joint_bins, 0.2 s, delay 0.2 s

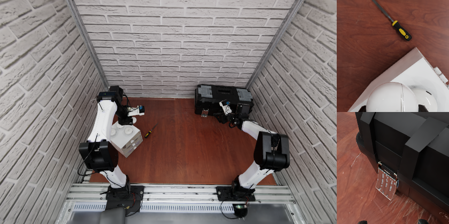R joints -8 98 61 0 -36 -24, 468 -275 139, 71 48 -52, 55 -83 -2, 43. L joints 5 97 102 -84 13 80, 341 295 222, 20 -21 -96, -96 -24 -14, 40. Camera -121 81 877, 63 -1 -78, 0 -100 2

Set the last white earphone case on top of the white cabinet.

128 128 128 128 128 128 127 138 118 122 126 129 138 0
